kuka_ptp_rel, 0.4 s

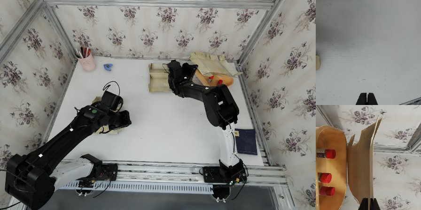R joints 28 130 87 22 74 -73, 528 -189 166, 70 -71 -9, 7 -5 100, 2. L joints -25 64 44 -45 16 -38, 209 152 115, 27 -41 -87, 9 -89 45, 0. Camera -118 15 832, 51 0 -86, 2 -100 1

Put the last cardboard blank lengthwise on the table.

R: PTP_REL {A1 7.54, A2 -15.62, A3 -17.82, A4 11.94, A5 -2.93, A6 -9.98}
R: GRIP(0.4)
